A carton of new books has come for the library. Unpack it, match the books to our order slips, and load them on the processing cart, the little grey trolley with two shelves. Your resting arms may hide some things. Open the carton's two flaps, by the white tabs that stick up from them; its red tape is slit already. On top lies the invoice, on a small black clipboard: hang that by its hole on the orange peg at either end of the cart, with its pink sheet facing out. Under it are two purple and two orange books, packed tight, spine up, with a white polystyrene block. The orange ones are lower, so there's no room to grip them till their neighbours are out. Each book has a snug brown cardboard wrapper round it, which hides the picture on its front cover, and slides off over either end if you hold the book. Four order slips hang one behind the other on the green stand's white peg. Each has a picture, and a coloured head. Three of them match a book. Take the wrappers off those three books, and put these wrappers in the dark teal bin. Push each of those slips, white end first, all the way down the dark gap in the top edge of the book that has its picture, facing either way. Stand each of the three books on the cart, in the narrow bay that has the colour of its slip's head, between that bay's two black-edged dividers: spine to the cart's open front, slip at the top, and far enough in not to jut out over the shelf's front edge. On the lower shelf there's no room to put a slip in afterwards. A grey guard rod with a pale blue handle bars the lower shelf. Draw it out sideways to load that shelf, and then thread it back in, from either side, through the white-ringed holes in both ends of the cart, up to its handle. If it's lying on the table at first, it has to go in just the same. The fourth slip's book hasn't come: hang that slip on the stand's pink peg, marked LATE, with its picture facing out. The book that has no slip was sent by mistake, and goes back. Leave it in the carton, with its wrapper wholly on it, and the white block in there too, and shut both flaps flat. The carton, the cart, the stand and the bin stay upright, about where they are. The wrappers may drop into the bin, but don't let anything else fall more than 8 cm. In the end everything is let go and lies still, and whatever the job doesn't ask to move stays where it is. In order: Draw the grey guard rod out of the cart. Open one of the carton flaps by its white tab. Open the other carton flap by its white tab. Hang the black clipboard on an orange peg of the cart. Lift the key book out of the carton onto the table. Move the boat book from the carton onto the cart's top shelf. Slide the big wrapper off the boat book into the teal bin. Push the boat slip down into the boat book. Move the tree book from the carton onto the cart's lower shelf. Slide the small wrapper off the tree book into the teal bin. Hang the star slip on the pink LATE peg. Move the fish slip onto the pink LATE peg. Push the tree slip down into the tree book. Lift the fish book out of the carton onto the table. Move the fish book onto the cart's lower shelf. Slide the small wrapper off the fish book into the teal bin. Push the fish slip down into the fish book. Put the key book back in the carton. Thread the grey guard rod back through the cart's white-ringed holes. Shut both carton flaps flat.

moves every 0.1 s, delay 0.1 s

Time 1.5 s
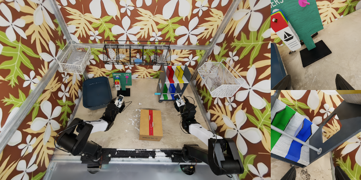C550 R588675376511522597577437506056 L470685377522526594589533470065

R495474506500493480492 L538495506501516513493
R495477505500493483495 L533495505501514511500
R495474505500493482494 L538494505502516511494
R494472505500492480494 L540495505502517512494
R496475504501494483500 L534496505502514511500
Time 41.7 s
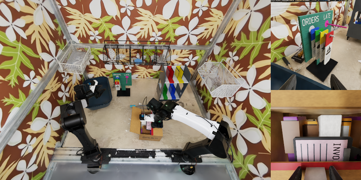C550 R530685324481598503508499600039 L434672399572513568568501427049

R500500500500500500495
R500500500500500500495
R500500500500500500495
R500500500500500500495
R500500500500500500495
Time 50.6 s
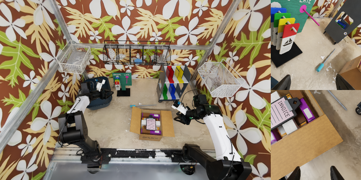C550 R569672334455585528560506580043 L454667383578538550563452439066

R505487530504530505500 L529485464469497504500
R504485531505530507500 L528486463470497506506
R504486531505530508500 L527486463471496508500
R503485532506530509500 L526487462472495510506
R502484531507529510500 L526488462474495512500
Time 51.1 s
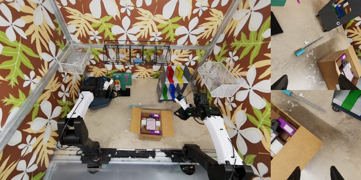C550 R571669342463582543583509554043 L467663371575558532566436460074

R502484531507529511500 L525489461475494514507
R502485531508529512500 L525490462477494515505
R501490525507521510500 L514493473483494512500
R501490524507520510496 L513497474485493513500
R501489524507520511500 L516501474484492516500
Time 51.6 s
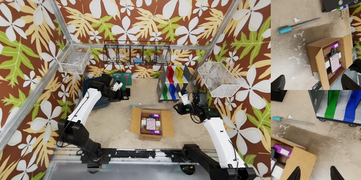C550 R571664349470576557595517527043 L480660358565574515575438477081

R500490521507517510500 L514500479487494514500
R500489522508517511500 L519501478489494515509
R500489522508518511500 L518504478489493517509
R499488521508516511500 L517504480490493516505
R499488522508516511500 L522504478492494517500
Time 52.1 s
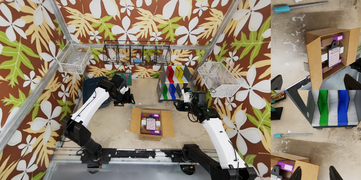C550 R571662354474571566596528509040 L491661349551586503585450488090

R499487522509516512500 L520507479493493518500
R499488522509516512500 L521507479495493518500
R499488521509516513500 L524509478497494518500
R499487521510515513500 L523511479498493518500
R499486521510515513500 L524512481499493518500
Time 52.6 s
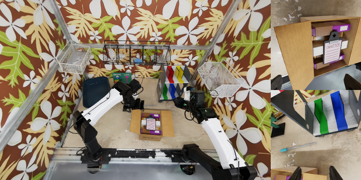C550 R571659359477565573592540494040 L504665338534594496594466492090

R499487518509512510500 L514508488500493514500
R499486517509511510500 L514509489502494513500
R499487517509511511500 L516510488503495513500
R499489518509512512500 L523512486504496513500
R499490516508510510500 L519510487503497511500
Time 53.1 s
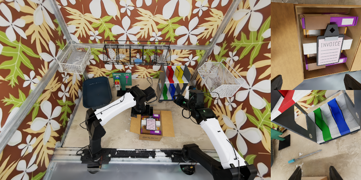C550 R570657362479559578585550485040 L513670331520598495598479494090

R499489517509510511500 L517512488504497511500
R499488518509511512500 L518512489505497511500
R498488519509512513500 L523514488506497512500
R498489517509510511500 L518512489504498511500
R499488520510512514500 L505507495503498508500
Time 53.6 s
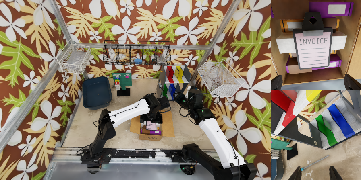C550 R570655365482553583576561478040 L526676324510599498599490493090

R500486522511514518500 L493499502503497506500
R499484524512516522500 L489494506503497504500
R499482525513517524500 L490494506503497504500
R500481525514516526500 L491494506503498503500
R500480524514516526500 L492494506503498503500
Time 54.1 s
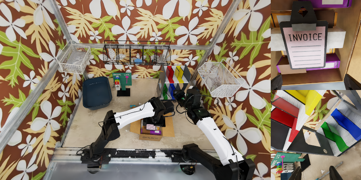C550 R570652371486542589556578472040 L530679321505600498600495492090

R501480523514515527500 L493496505503499502500
R500480522514514526500 L495497504
R501484517512511520500 L497498502
R500485515512509519500 L498498501
R500486513511508517500 L499498500
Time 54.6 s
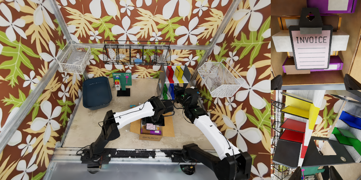C550 R570648377490530595529592473040 L528679322502600501600498493090

R500487514511508518500
R499490511509506513500
R500492511509506513500
R499493511509506514500
R499494511509506515500
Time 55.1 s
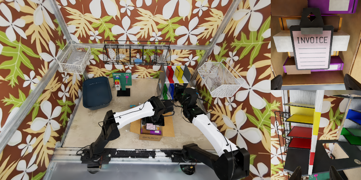C550 R570646381493523597511597478040 L528679322502600501600498494090

R499494509507505512500
R499493506507504508500
R500493504506503505500
R499494503506502503500
R499496503505501502500
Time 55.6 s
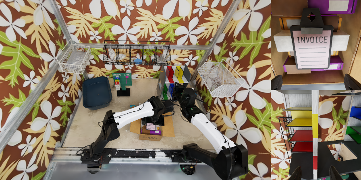C550 R570645383495519598501598481040 L528678322502600501600498494090

R499497503504501501500
R499497502504501501500
R499497502503501501500
R500496501
R500497501
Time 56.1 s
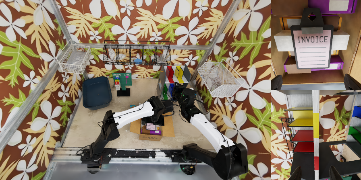C550 R570645383496516599499599484040 L528678322502600501600498494090

hold
hold
hold
hold
R499502504 L501508501
R499503507498500499500 L502515502
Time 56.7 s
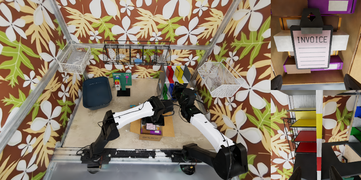C550 R570644383496515599499599485040 L528678322503600501600497494090

R498504511 L502520502499500501500
R498499512499500499500 L503520503
R498493513 L504518502500500500500
R499489513501500500500 L504517501
R500488509 L505510501
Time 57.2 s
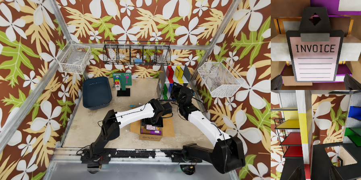C550 R569649387496520598500598480040 L527686323500600500600500494090

R500489508 L504509501
R500491507 L502509500
R500492509 L501510499
R501490508501500500500 L501507499
R501489509 L502502500
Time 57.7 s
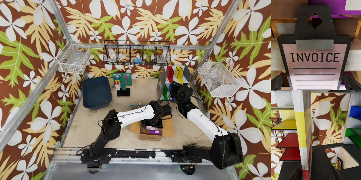C550 R568650390496521598500598479040 L527691323499600500600501494090

R500488509 L503498500
R500492509501500500500 L502497500
R500492507 L501497500
R501490505 L501497500
R501488503 L501497499
